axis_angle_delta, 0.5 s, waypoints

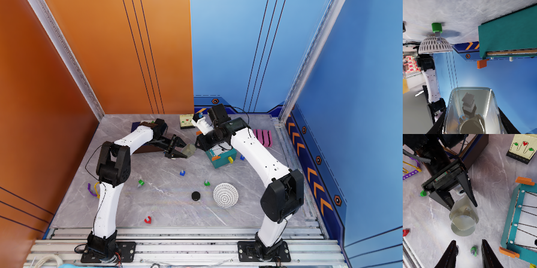R 367 -54 232, 32 52 -79, 69 -70 -19, 29. L 391 12 135, -28 -93 -26, 95 -31 9, 45. Camera -134 -58 879, 65 0 -76, 0 -100 0

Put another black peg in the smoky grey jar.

right position: 10.7 -11.3 -7.0; rotation: -0.76 0.37 -0.54 26.0; gripper: 3.0
left position: 0.0 0.0 0.0; rotation: -0.61 0.79 -0.03 0.1; gripper: 3.5
